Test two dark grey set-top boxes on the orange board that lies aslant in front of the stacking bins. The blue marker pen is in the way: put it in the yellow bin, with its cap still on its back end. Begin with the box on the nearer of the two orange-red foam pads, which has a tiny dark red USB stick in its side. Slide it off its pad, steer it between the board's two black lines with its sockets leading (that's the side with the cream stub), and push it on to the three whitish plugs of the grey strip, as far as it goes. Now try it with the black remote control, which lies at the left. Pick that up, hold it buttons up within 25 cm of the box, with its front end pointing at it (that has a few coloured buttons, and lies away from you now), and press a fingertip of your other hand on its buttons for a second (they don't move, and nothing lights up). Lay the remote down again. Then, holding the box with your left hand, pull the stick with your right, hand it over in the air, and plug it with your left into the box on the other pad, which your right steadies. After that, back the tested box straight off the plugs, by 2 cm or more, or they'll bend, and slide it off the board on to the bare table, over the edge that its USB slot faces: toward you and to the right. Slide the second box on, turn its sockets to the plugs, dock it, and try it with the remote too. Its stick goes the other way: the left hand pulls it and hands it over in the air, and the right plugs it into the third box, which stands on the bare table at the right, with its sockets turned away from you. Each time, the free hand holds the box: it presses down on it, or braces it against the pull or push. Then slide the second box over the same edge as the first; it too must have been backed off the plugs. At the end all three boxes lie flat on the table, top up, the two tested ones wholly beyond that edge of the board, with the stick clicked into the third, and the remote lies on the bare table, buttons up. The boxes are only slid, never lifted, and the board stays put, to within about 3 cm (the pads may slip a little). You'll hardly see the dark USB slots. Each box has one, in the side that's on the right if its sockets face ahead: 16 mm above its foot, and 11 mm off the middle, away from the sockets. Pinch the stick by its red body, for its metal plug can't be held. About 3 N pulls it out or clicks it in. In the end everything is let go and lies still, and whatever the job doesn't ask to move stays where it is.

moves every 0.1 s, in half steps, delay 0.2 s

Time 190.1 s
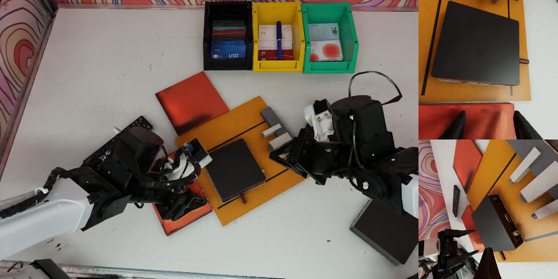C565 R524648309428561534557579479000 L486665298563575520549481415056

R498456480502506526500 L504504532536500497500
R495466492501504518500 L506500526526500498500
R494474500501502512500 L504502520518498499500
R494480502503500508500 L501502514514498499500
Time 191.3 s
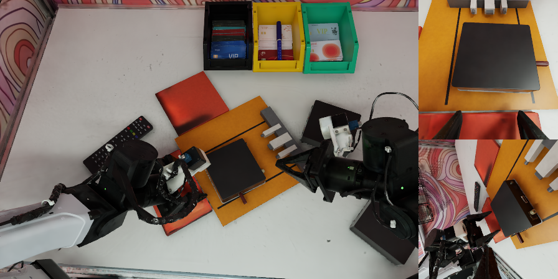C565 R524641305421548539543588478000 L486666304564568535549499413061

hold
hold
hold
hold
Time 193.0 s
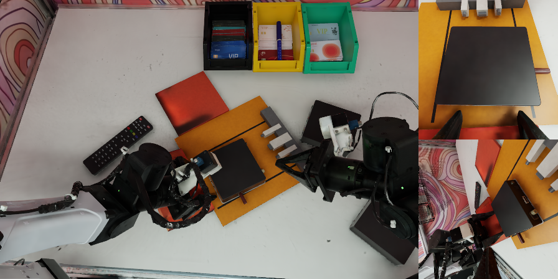C565 R524641305421548539542588478000 L492669302564569535548501412061

L531486534500474496500
L529484536502478494500
L519480533504484494500
L514482527504488494500
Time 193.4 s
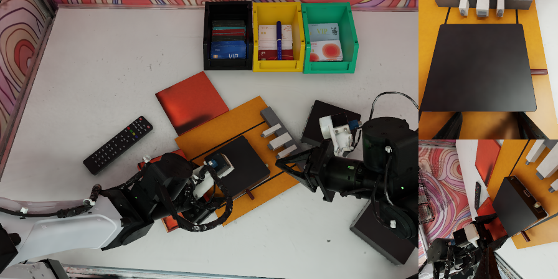C565 R524641305421548539542588478000 L497670303559570539555500417061

L512482523504492494500
L512482521504492494500
L512482521504494494500
L512482521506494496500
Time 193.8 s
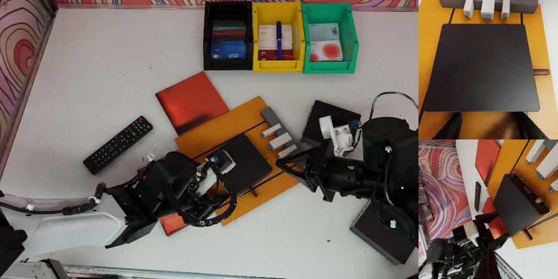C565 R524641305421548539542588478000 L497670304559570541557499418061

L509482519506494496500
L509484513504496496500
L505488508
L504492504
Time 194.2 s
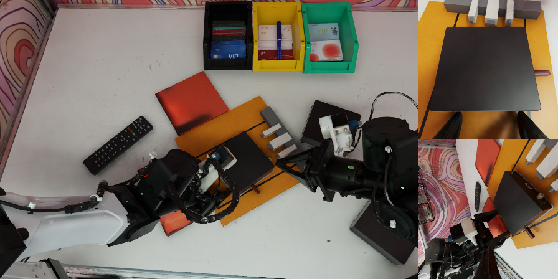C565 R524641305421548539542588478000 L498669306558569543560500420061

L502494502
L502494502
L502496500
L504494500
L504496500
L502496502
L502496500
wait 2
L502496504502508500500
L505496510502514498500
L509496515502522500500
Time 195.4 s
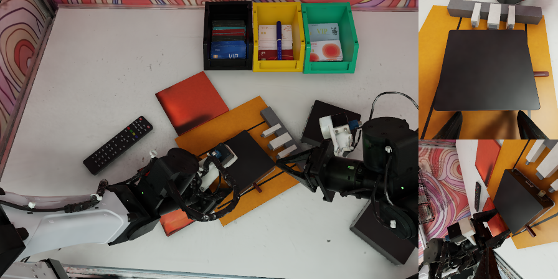C565 R524641305421548539542588478000 L498668306558568544560500420061

L509498519500526500500
L513508513498524502500
L512518503496522506500
L511526491493518509500
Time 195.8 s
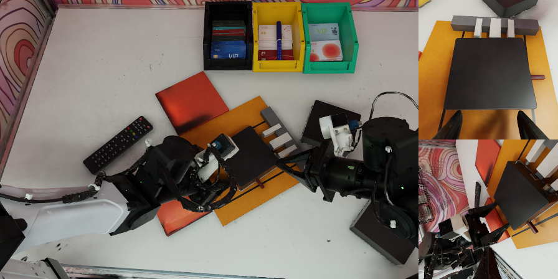C565 R524641305421548539542588478000 L501664312564565542555500416061

L511530489491514509500
L509534487491510509500
L511536489489508509500
L507536491491506509500
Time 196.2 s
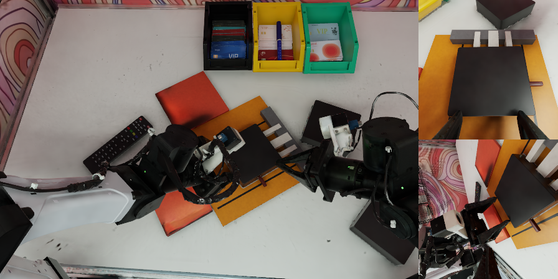C565 R524641305421548539542588478000 L503663313566564540551501414061

L507536491491506509500
L507536491491506509500
L507536491490506507500
L507536491492506507500
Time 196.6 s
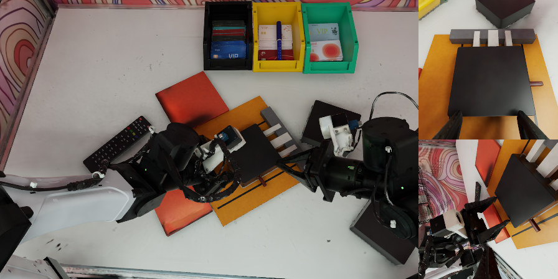C565 R524641305421548539542588478000 L503663313565565539550501414061

L507536491492504507500
L507536491492504507500
L507536491492504507500
L505536492492504507500
L507536491492504507500
L507536491492504507500
L507536491492504507500
L507536491492504507500
L503522492490504507500
L501510492491504509500
L489484489489504509500
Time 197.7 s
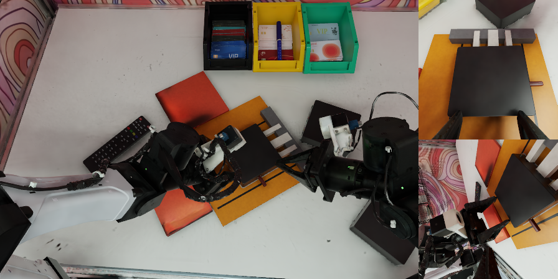C565 R524641305421548539542588478000 L503663314565565539550501414061

L479460486491504509500
L444446480492502505500
L412448475492500505500
L377488485490498507500
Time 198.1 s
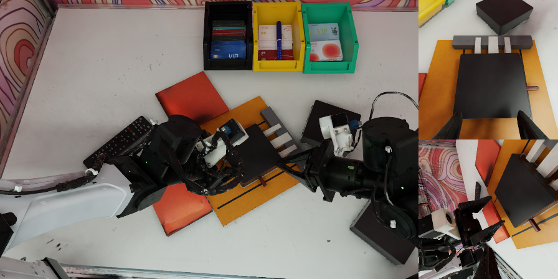C565 R524641305421548539542588478000 L503654314566564540550502414061

L356536483485498511500
L346570484481498513507
L352574483481500511507
L360558484486502507507
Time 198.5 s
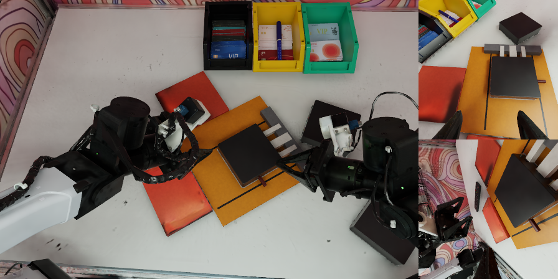C565 R524641305421548539542588478000 L482648320563561548559503419064

L369546486488504503500
L371546486488502501505
L374548483486500499500
L398552480484502497500
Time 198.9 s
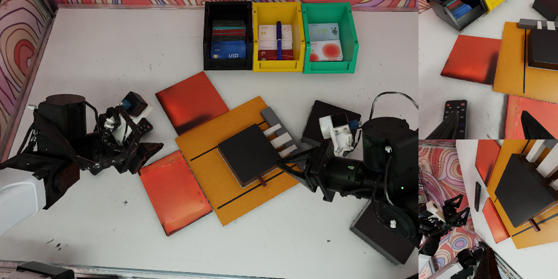C565 R524641305421548539542588478000 L455651327555562556568506427072

L418550480483506493500
L456552479487510491500
L482558477489512491500
L508558471491514491500
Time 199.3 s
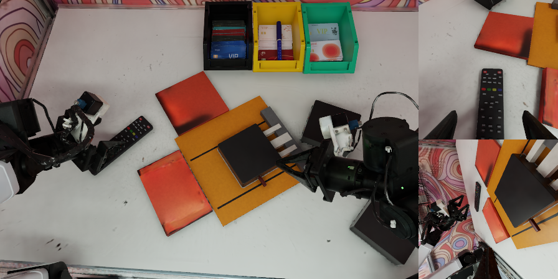C565 R524641305421548539542588478000 L436656329549565558573505432073

L516552473493512490500
L518540471491510491500
L518532469491508491500
L518526469489508491500
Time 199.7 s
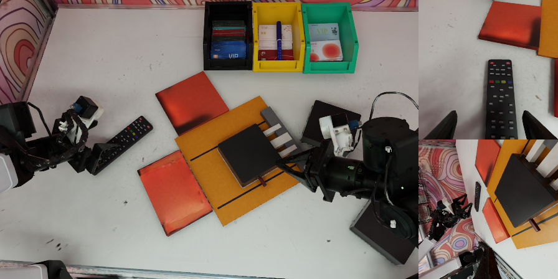C565 R524641305421548539542588478000 L435662330551565557572505430073

L518526467489508489500
L517528463487506489500
L517528463485506489500
L516524467487506491500
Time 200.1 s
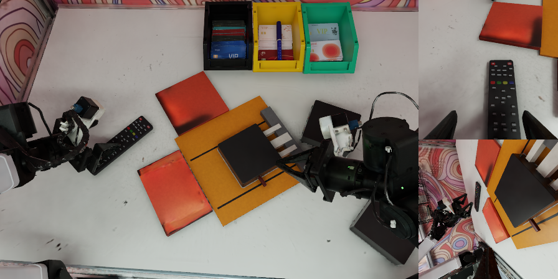C565 R524641305421548539542588478000 L435662330552564557571506430073

L512516477489504493500
L507508483492502497500
L505506490494500498500
L502504494
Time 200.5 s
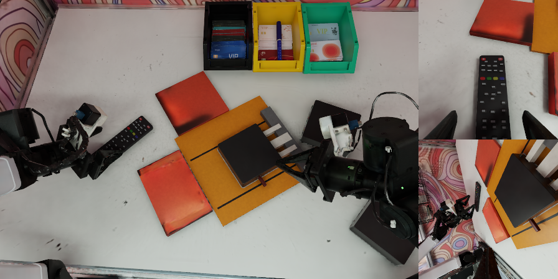C565 R524641305421548539542588478000 L437664326555564553569500428073

hold
hold
hold
hold
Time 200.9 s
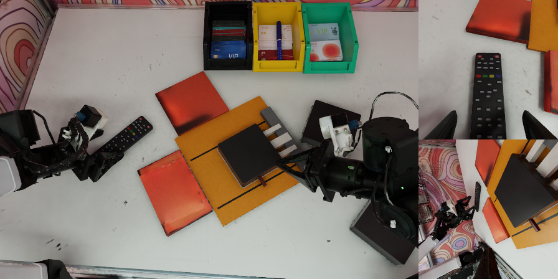C565 R524641305421548539542588478000 L437665325555565552569499428073

L498508502
L498518502500502500500
L498530502
L496536506
L495528508506502502500
L495518512510500501500
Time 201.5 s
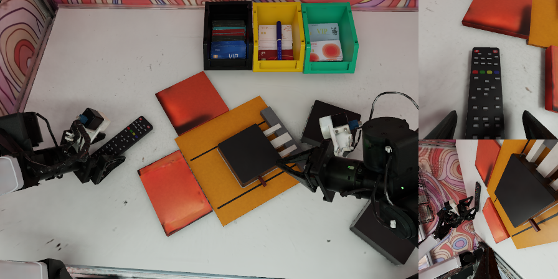C565 R524641305421548539542588478000 L437669324556567549569495428073

L493506515510500503460
L495506508506500502460
L494504506502500502475
L496504504502498502485
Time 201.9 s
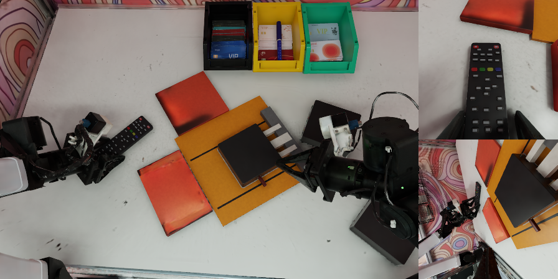C565 R524641305421548539542588478000 L437671325557565551568498427045

L494504504502498502485
L494504504502498502485
R484500501 L496490502500500502490
R468500502 L498476498498500502490
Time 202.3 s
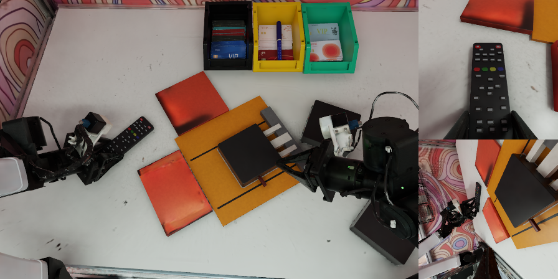C565 R524641305421548539542588478000 L437671325557564551568498427045

R432498509502502500500 L511450485494506502490
R401494518504506502500 L522422472490512505490
R375490521504506502500 L555416458495530510490
R366486526504508504500 L586430439495546514490
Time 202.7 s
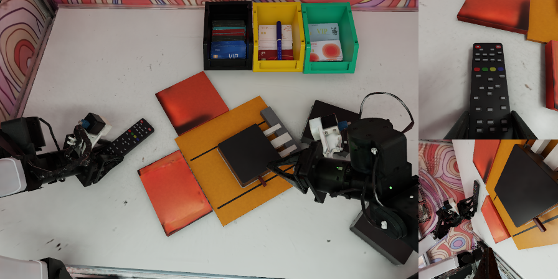C565 R516643303421551535546586478000 L438667323557566549568496426045

R360480527507510508500 L604458420489554517490
R359480525507510510500 L600470416487554519490
R378488525505510510500 L579472434491544519490
R396496528505510510500 L562468447497536516490
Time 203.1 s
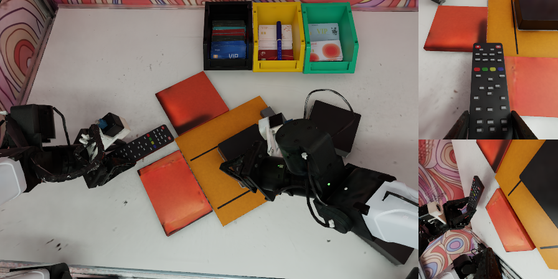C565 R493644304421552532548585479000 L454659313564570531545498411045

R424514530503510508500 L541474465499524514490
R438530527503508508500 L528476476501518510490
R457530519502506506500 L511478491503510508490
R467522515502506506500 L504480500504504506490
